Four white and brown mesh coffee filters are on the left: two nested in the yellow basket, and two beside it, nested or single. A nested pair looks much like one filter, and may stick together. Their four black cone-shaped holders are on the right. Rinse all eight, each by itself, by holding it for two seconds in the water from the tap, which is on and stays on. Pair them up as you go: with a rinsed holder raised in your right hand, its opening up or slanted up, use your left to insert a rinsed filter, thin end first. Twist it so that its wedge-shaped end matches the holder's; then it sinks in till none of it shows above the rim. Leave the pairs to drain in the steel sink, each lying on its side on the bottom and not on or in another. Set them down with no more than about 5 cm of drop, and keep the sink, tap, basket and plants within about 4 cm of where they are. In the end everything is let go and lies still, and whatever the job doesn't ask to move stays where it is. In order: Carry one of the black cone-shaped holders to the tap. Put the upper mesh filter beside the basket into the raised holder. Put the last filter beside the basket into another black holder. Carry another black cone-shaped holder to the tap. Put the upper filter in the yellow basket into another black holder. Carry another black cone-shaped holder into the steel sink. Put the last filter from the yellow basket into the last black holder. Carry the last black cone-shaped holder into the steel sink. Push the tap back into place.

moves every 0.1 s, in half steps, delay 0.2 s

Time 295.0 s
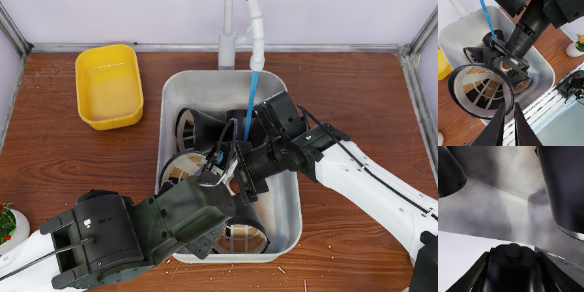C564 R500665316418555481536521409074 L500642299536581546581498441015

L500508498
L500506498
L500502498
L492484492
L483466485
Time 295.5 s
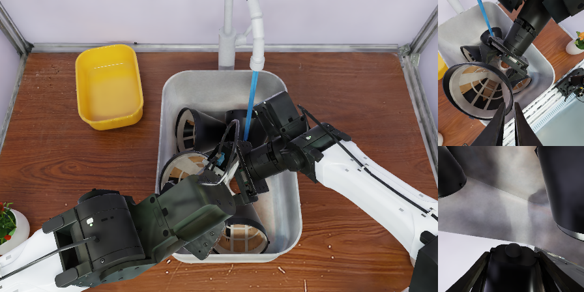C564 R500665316419555481536521409074 L500643299536582544580498440015

L469438473
L458412462
L456416462
L456438466
L461470478500496506500
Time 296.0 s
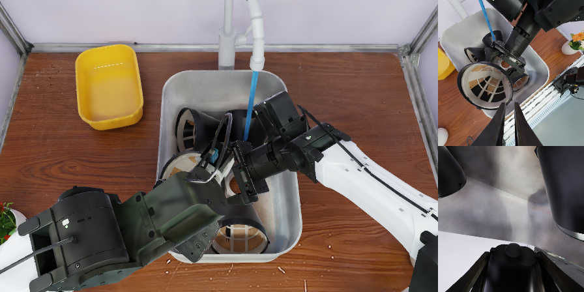C564 R500665316419555481536521409074 L498632295538581544579496438015

L469486487500496508500
L478490491502496504500
L484488495
L488486497
L488486497
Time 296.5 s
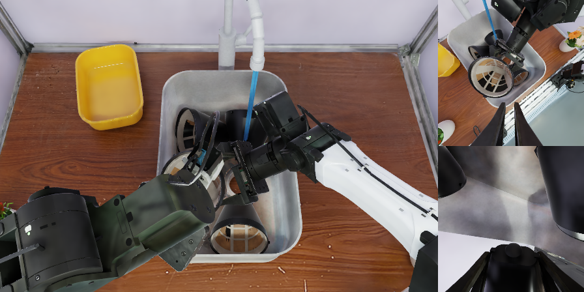C564 R500665316419555481536521409074 L494630293536583543579498438015

L490486498
L492488498
L494492500
L496494500
hold
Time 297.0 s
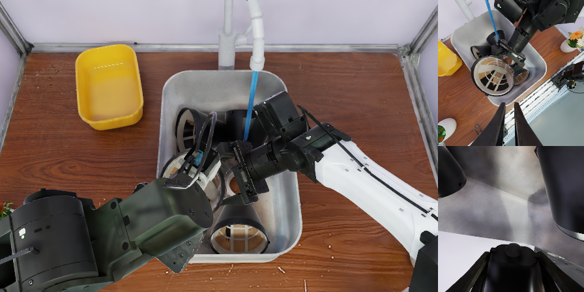C564 R500665316419555481536521409074 L493629293535582545580499440015

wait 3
R498498498506498498490 L502496508498500498500
R498498496514496497490 L503492516498500494500
R500496496531492487490 L506482540499502486500
R502492498549488480490 L509478560499504478500
R506492508563486471490 L516464581503512470507
